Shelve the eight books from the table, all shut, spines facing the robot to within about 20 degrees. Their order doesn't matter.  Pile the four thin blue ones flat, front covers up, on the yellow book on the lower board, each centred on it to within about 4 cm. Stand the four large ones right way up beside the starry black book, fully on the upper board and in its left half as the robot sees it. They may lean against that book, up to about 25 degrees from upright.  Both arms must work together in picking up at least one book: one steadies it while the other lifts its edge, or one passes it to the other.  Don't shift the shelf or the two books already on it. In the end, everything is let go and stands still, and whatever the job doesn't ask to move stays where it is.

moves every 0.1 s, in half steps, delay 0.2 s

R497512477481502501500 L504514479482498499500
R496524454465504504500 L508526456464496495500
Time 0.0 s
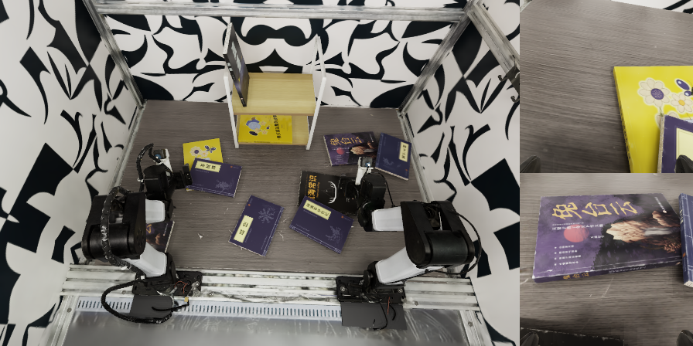C560 R592714372511549587599491493090 L428712379497546589599490508091

R490488450463504504500 L516492448460498497500
R487448458468504507500 L522450454464498497500
R483418459471504508500 L528418458470500499500
R484414450466506507500 L528414452465498499500
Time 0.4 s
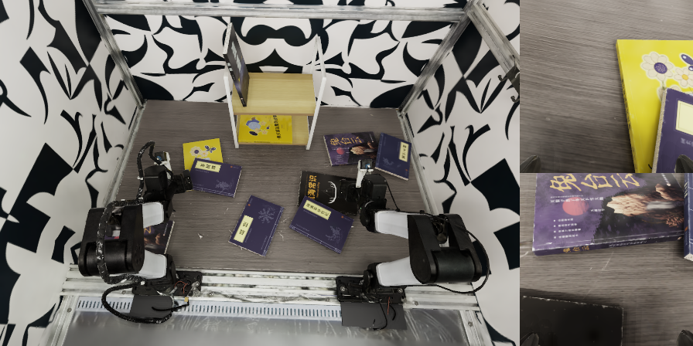C560 R591714367510559580599491493090 L429712373497557582599490511091

R483420436457506507500 L527420435457498500500
R482424425452506504500 L527424424451498503500
R485416415450506505500 L527414413448500504500
R486408408448506504500 L527406407447502507500
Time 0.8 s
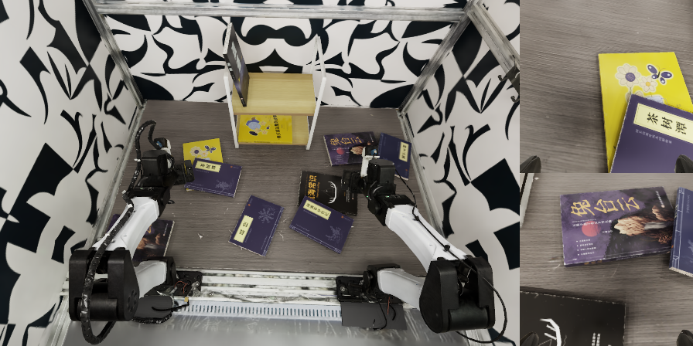C560 R587695364508566575600495494090 L435694369499565576599490510091

R485396405450506503500 L525394403447504509500
R483388401450504503500 L526390399448506510500
R483394401451504503500 L526396399448506510500
R486402402451504503500 L523404398451506511500
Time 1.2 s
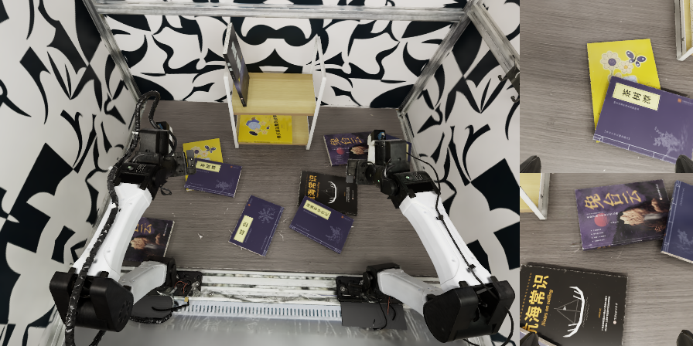C560 R582671355505578562600498495090 L442670361501578563600494506091

R484406414460502501500 L521406409459508510500
R482402425467502503500 L522402422468510511500
R486422443477502503500 L517420441478508509500
R490442454484502502500 L512442454483506507500
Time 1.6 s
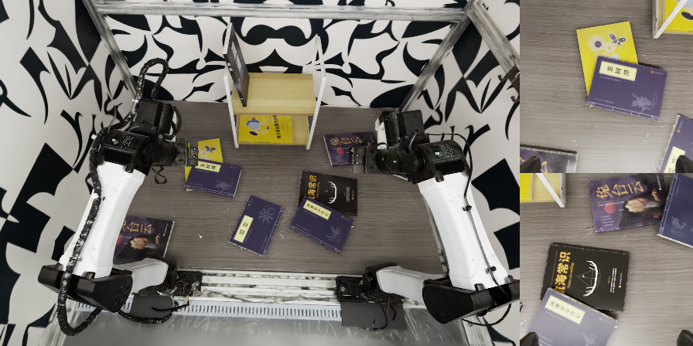C560 R578652349503585553600499496090 L448652353503585553600496500091

R499480461483502500500 L498480462485500506500
R501498471487502499500 L492496471487498505500
R502508480489502500500 L491504478491498506500
R502506484492502501500 L492502486495498504500
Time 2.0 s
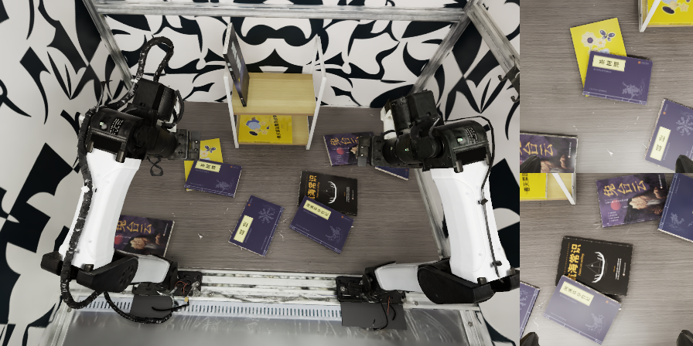C560 R576642344501587549600501497090 L451642349504588548600498496091

R502504488494502500500 L494498490
R500502489 L494498491
R500500494 L495496493
R500498496 L496496495
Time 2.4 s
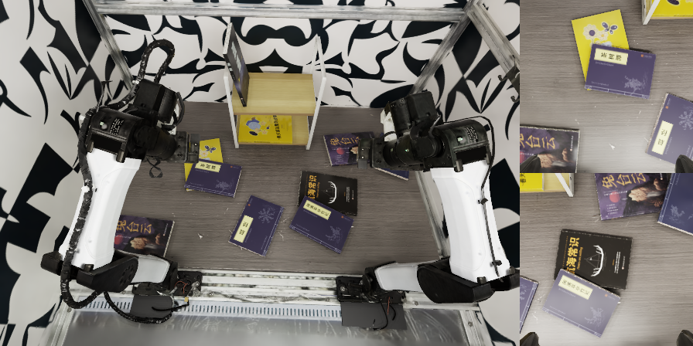C560 R576642343501589547600500496090 L451643348503588547600498496091

hold
hold
hold
hold
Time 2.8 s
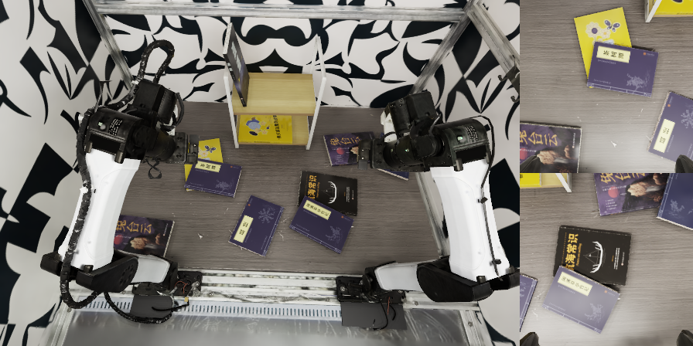C560 R577643342502589545600500495090 L450642347502589546600499497091

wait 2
R478518505499482498500 L527520502494534500500
R457536507498464494500 L552542505489570500500
R431576500490442491500 L571584504480600499500
R415600493487430488500 L581616504477620496500
R405614489487422490492 L584628505481628486500
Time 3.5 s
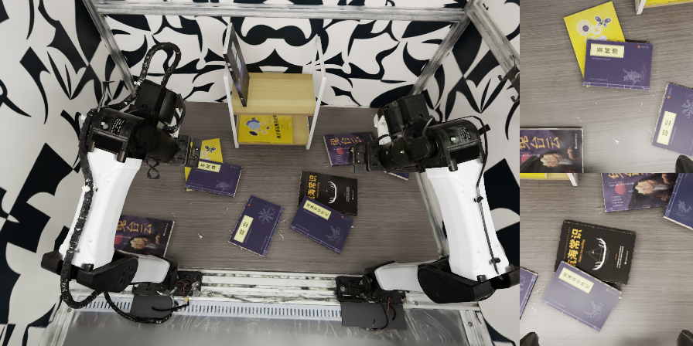C560 R573646342499591542600499504090 L453645346507591542598501481091

R399616491491418493492 L589628507488632477500
R396618493497418497492 L594624507498634462500
R391618493499418503500 L595622506506634452500
R387620492502418506495 L595620505516628439500
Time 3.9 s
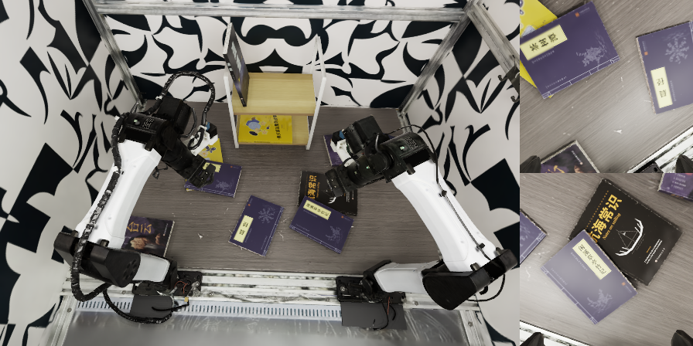C560 R559666338492596528591496542083 L463667345527595515573490432091

R385622493504416509500 L594618503523624430500
R383630489504416509500 L592614499532618420500
R382636486505414511500 L591612495538612409500
R396632484505424513500 L576612495535590412500
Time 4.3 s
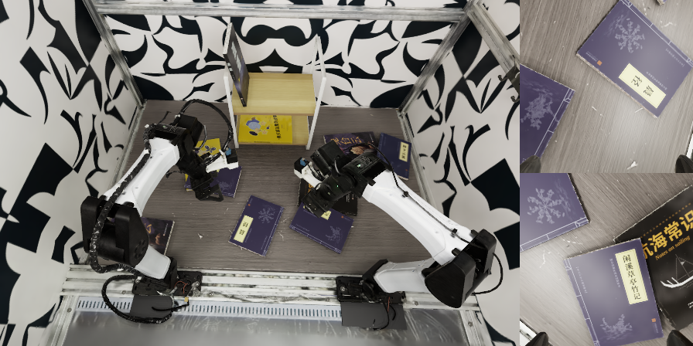C560 R543687334482597518566498575077 L474689345549586489518478404091

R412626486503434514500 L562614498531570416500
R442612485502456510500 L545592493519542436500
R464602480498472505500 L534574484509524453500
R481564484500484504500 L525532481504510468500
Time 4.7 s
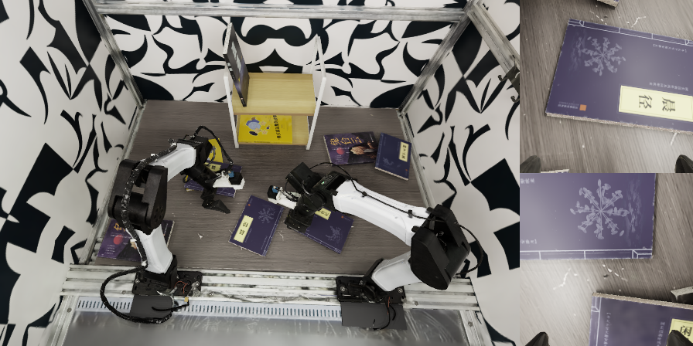C560 R529711330476597507534502594077 L483714345568567469467490406091

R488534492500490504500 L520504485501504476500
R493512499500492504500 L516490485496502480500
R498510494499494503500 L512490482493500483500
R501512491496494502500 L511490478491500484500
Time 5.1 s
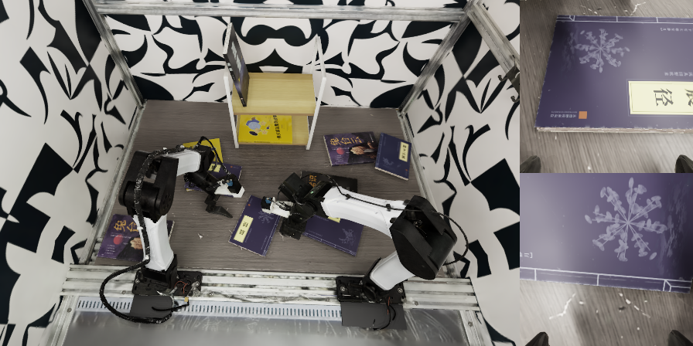C560 R526718329474596506529501596077 L485720345571564469462498408091

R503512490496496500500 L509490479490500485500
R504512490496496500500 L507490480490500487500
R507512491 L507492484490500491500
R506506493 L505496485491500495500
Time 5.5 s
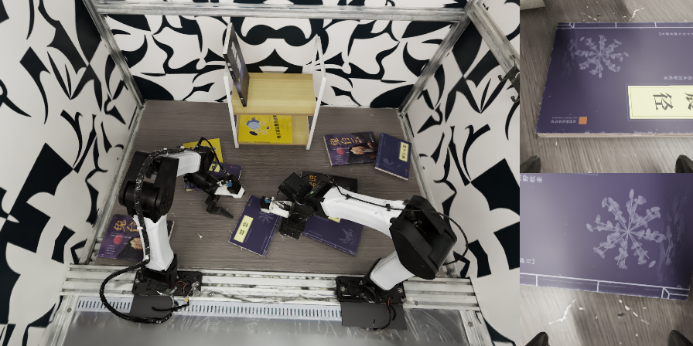C560 R526718328473596506528502596077 L486719345574560469461500408091

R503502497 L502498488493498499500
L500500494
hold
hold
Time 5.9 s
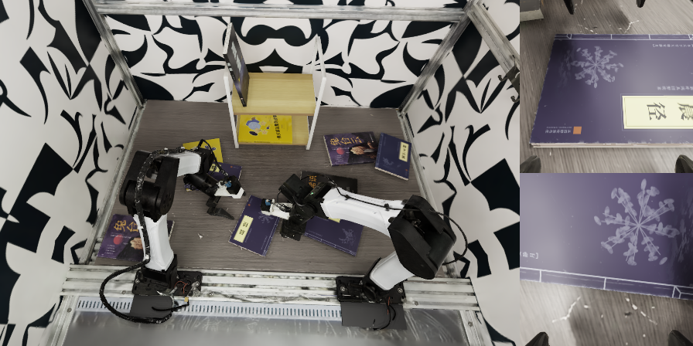C560 R526719327473596505526503596077 L486719343575557467461498408091

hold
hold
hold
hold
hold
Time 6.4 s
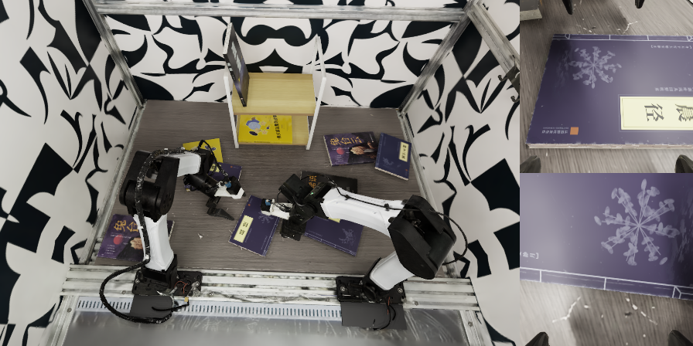C560 R526719327473596504526503596077 L486719343575557467462497408091

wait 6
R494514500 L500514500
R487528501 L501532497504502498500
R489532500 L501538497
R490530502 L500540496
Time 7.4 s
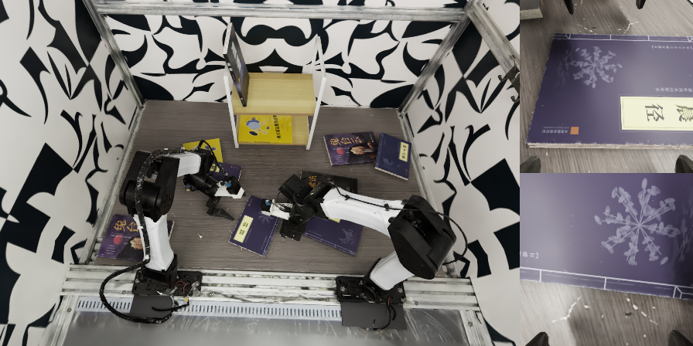C560 R526720327473596504526503596077 L486719343575557467462497408091

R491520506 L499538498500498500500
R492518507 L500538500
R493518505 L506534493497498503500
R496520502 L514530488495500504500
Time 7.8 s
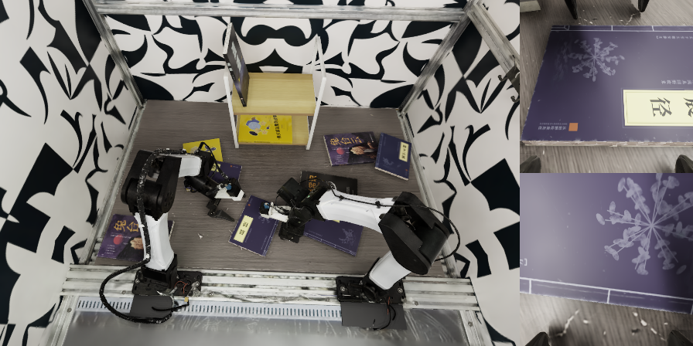C560 R526724327474596504526503597077 L486722343576557469462499408091

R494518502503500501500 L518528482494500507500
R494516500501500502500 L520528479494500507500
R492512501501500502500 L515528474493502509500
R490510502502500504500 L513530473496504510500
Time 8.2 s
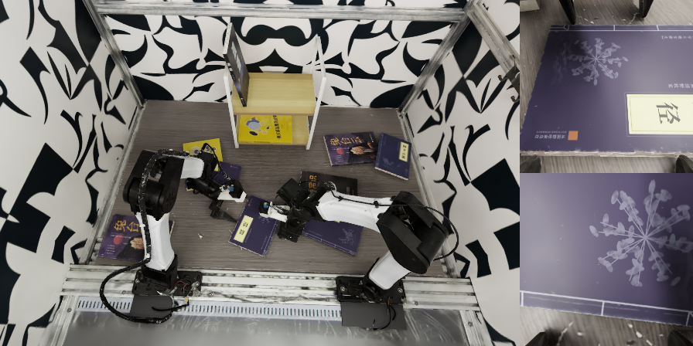C560 R524725328471596506526502597077 L489723342576557469462500407091

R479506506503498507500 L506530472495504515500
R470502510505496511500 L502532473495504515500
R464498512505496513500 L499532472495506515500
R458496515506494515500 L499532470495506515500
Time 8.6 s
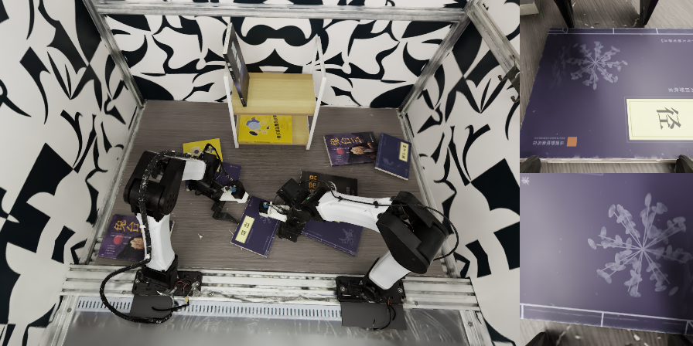C560 R524725329471595507526501596077 L490723342576557469463499407091

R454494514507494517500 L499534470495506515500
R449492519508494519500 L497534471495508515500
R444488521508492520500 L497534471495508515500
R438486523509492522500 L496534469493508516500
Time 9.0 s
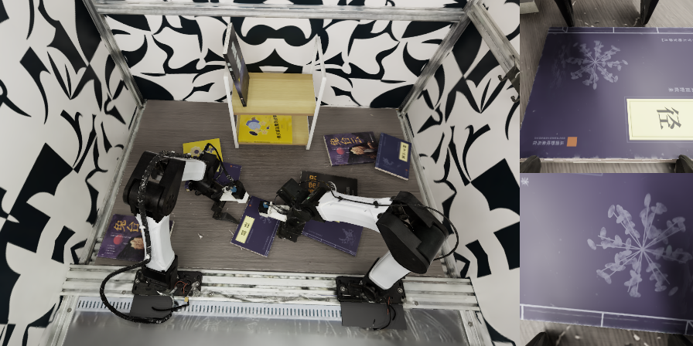C560 R524725329471595507526501596077 L490723342576557469463499407091

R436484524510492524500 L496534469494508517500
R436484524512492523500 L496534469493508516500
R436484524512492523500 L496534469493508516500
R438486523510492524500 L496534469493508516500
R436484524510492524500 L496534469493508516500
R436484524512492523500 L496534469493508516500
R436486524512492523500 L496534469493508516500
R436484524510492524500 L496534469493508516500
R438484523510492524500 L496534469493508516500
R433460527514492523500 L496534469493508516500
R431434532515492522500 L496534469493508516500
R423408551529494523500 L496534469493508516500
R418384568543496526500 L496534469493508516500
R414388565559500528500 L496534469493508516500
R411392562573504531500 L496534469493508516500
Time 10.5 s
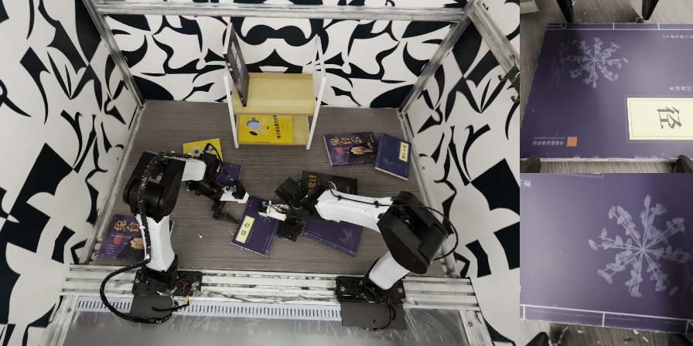C560 R524722329475597507526500597077 L490723342576557469463499407091

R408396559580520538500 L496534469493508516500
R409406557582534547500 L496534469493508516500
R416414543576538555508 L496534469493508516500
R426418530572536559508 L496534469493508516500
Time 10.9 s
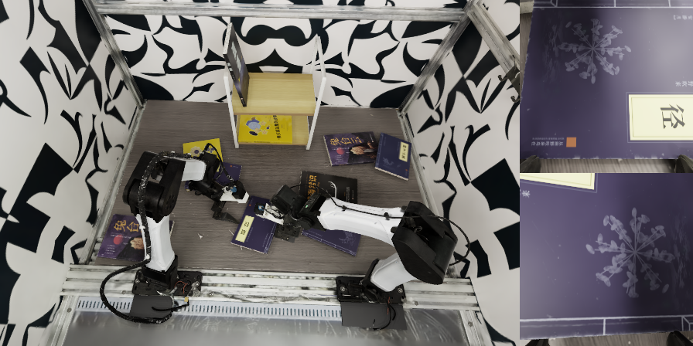C560 R522717329478593529528478593077 L490724342576557469463499407091

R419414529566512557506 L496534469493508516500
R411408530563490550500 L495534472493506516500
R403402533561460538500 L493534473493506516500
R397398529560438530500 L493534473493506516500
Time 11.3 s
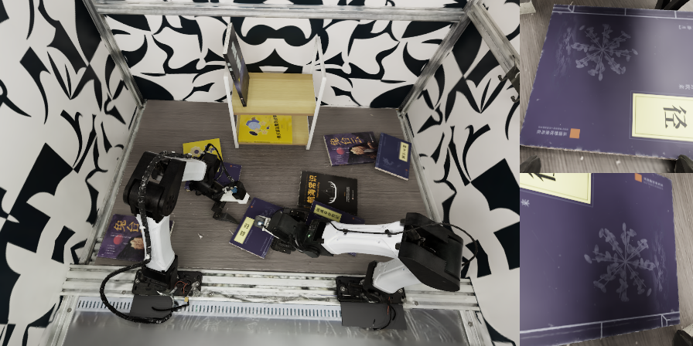C560 R521719326476582552531456584085 L491723341576558469463499407091

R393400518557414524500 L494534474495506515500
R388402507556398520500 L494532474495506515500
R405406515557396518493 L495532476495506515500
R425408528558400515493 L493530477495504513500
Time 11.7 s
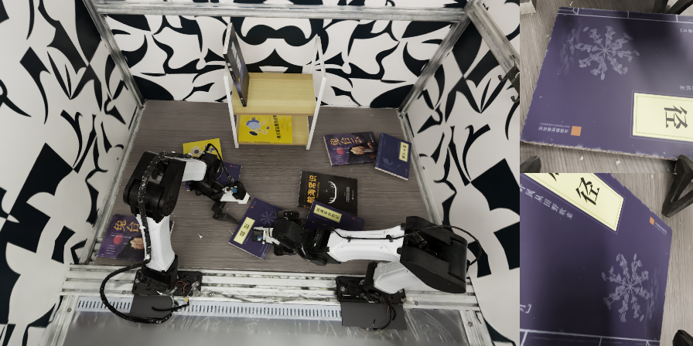C560 R517718325462575554502442581085 L491723341576558469463499407091

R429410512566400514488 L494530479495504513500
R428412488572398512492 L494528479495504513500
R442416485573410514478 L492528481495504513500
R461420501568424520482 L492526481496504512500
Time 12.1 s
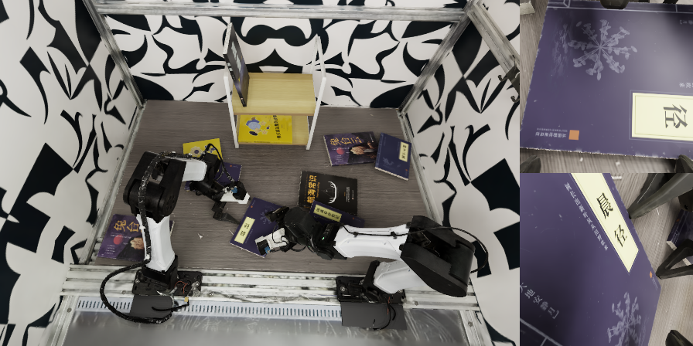C560 R511715325438567540459429557072 L491723341575558469462499407091

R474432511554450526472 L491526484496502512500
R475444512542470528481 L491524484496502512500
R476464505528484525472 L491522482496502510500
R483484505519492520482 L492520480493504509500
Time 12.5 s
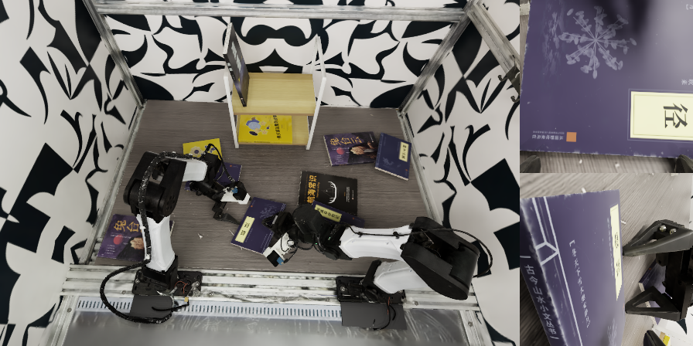C560 R509712323426559532449419530041 L491723341575558468462499408091

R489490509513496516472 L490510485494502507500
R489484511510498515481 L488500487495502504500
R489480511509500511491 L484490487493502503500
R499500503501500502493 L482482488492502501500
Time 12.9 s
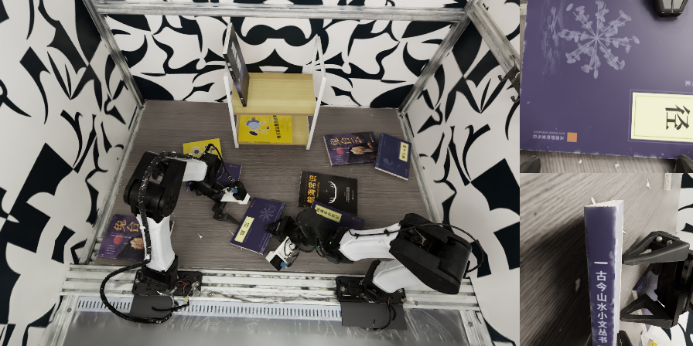C560 R509713322421553531452415522009 L491723341575558468462499408091

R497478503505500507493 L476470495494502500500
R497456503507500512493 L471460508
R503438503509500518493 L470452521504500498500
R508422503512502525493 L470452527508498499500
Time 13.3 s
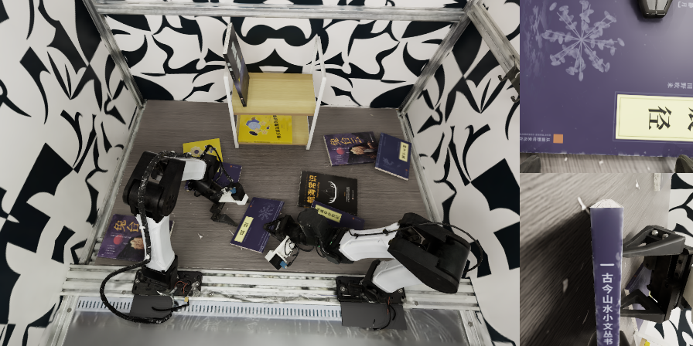C560 R509712322420551532454414521008 L488721339574557465461494408091

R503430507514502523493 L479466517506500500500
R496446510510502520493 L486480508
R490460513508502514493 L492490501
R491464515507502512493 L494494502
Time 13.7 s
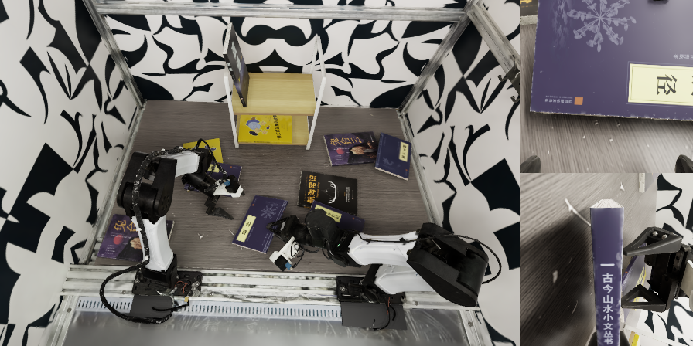C560 R511706321417546533458411518008 L486716342576556467463496407091

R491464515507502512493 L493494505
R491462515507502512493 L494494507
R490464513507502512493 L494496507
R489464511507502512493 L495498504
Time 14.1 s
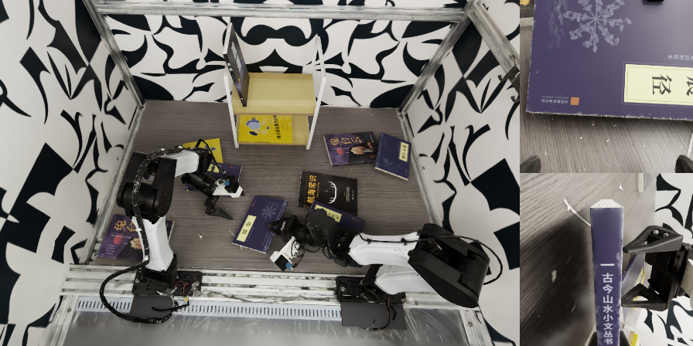C560 R511706321417546533458411518008 L485715342576556466462496408091

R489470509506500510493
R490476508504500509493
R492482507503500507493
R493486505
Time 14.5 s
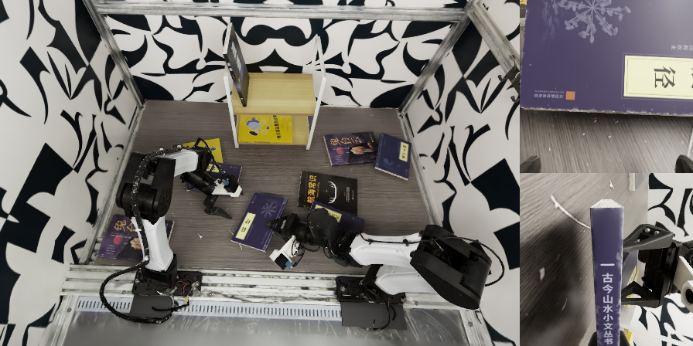C560 R510704322416542534461409517008 L485715343575557467461497408091

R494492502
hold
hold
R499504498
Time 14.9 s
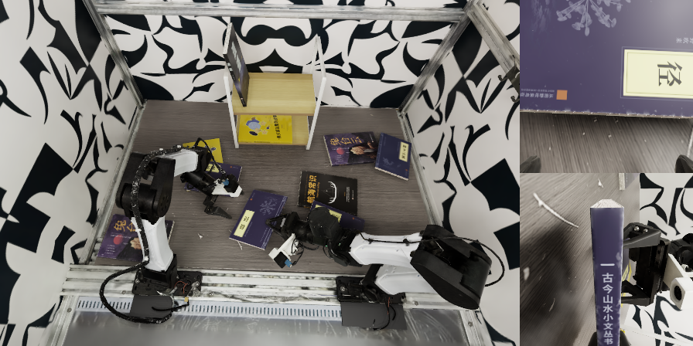C560 R510702323415539534464408515008 L485715343575557467461497408091

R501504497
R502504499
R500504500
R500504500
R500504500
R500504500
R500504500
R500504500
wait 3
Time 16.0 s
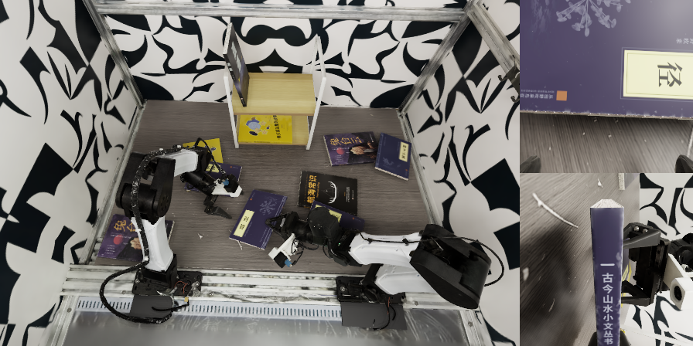C560 R509702323415539534464408516008 L485715343575557467461497408091

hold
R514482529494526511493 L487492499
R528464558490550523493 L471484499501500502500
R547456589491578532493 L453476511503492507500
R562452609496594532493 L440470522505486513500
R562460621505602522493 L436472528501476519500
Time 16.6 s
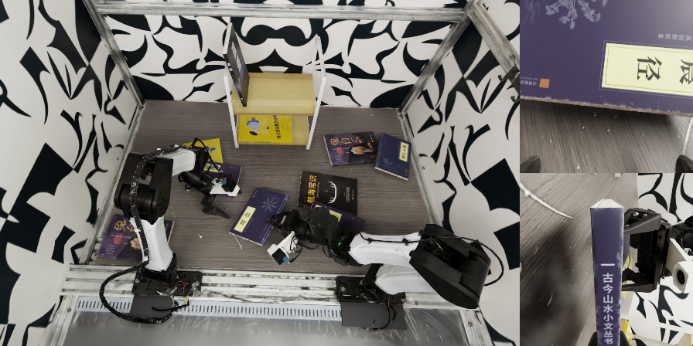C560 R511701326418538542470407523008 L482714343575557468463497407091

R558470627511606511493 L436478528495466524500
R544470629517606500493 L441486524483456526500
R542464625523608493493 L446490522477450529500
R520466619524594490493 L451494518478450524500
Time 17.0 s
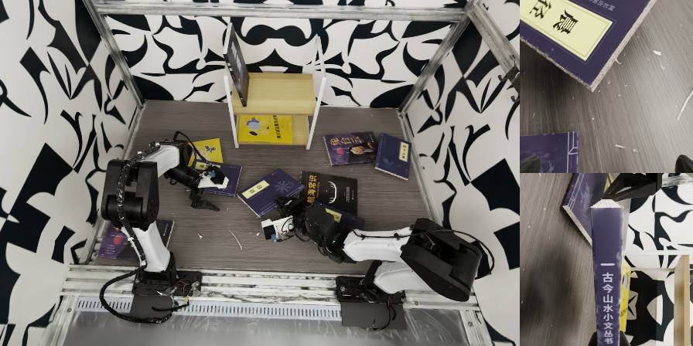C560 R516697346447532578489405531008 L471708349574565483480497402091

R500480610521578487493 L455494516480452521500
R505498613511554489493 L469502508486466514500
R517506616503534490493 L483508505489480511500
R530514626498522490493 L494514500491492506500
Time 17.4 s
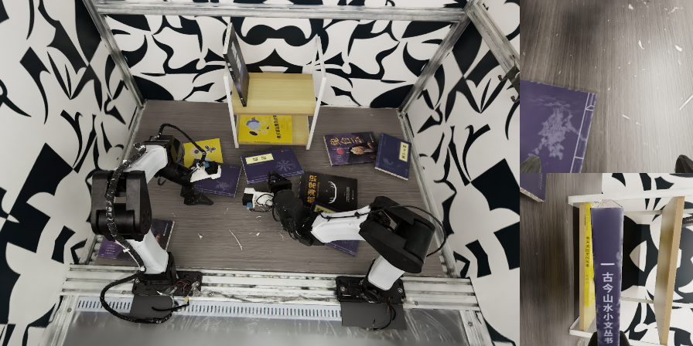C560 R512692363477524594496403523008 L465705352571571493502489401091

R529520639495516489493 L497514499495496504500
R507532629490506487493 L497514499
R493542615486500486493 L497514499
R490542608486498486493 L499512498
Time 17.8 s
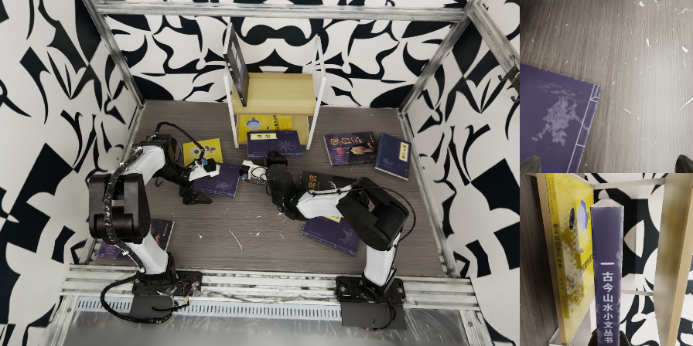C560 R514693389490522597500402522008 L463705352569572495508486401091

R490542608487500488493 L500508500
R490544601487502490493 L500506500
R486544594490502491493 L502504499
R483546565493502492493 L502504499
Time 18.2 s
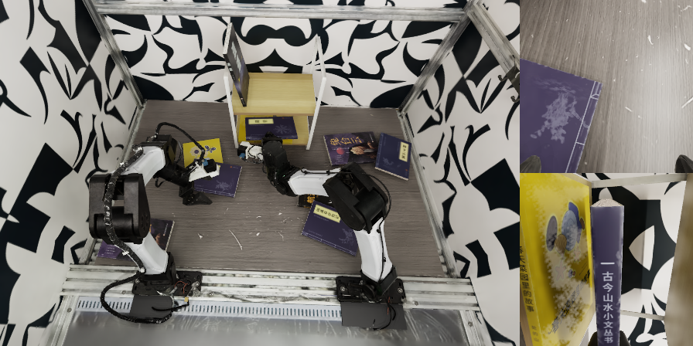C560 R511696408491525596500403525008 L463706352568573496509486401091

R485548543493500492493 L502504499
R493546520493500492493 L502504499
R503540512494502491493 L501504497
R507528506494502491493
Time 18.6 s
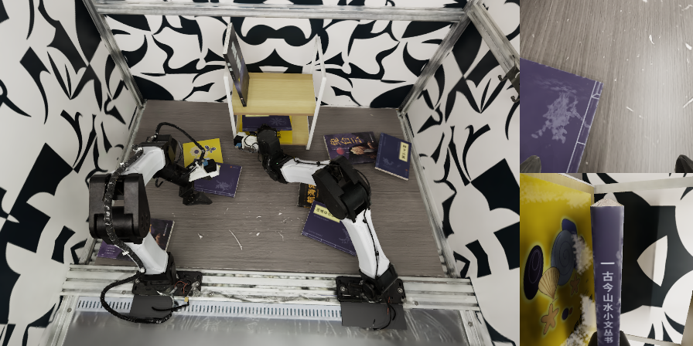C560 R508702418490527596500404527008 L463706352568573496509486401091

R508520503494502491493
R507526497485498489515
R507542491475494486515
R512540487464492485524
